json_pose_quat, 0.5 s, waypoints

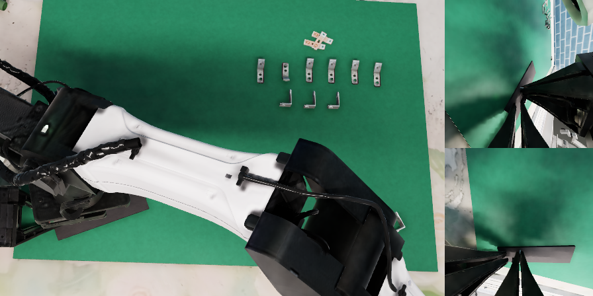R 211 100 23, -2 8 -100, 21 -98 -8, 1. L 198 133 19, 9 -85 -52, -19 -53 83, 6. Camera 1 -3 854, 32 -8 -94, -4 -100 7
{"right": {"position": [0.211, 0.100, 0.023], "rotation": [0.041, -0.994, -0.104, 0.007], "gripper": 0.001}, "left": {"position": [0.198, 0.133, 0.019], "rotation": [0.480, 0.871, -0.062, 0.085], "gripper": 0.006}}

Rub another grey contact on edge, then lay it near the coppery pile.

{"right": {"position": [0.218, 0.071, 0.019], "rotation": [0.037, -0.995, -0.091, 0.014], "gripper": 0.000}, "left": {"position": [0.185, 0.143, -0.003], "rotation": [0.442, 0.894, -0.037, 0.057], "gripper": 0.007}}
